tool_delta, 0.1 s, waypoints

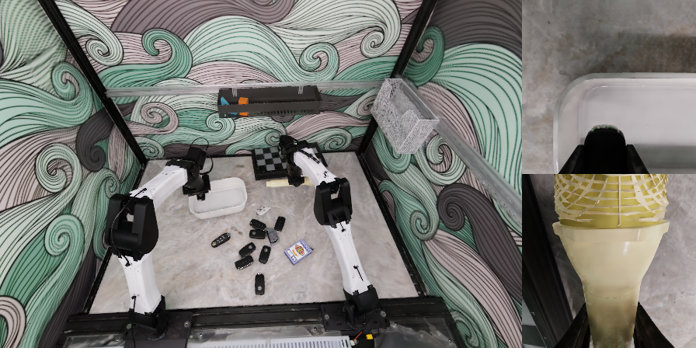R 144 798 631, 16 97 19, 4 19 -98, 33. L -264 755 554, -8 93 35, 98 1 22, 33. Camera 856, -1 76 65, 100 2 0

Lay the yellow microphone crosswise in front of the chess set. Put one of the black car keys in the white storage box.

R500499497501500499487 L482500547500500501489
